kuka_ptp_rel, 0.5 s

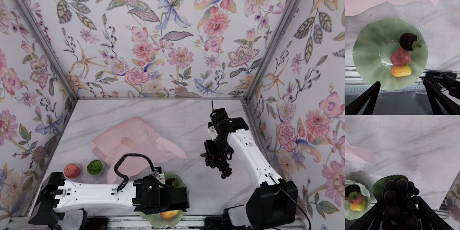R joints 11 81 73 -75 1 0, 256 -255 165, 13 1 -99, 18 -98 1, 62. L joints -86 98 82 -64 -15 -94, 69 -40 141, 27 -15 -95, 14 -97 19, 89. Camera -127 -62 884, 64 -1 -77, 0 -100 1

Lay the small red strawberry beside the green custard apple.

R: PTP_REL {A1 -0.21, A2 -0.11, A3 -0.07, A4 -0.06, A5 -0.02, A6 -0.03}
R: GRIP(51.2)
L: PTP_REL {A1 0.20, A2 1.07, A3 -1.81, A4 2.19, A5 0.19, A6 -2.18}
L: GRIP(89.8)
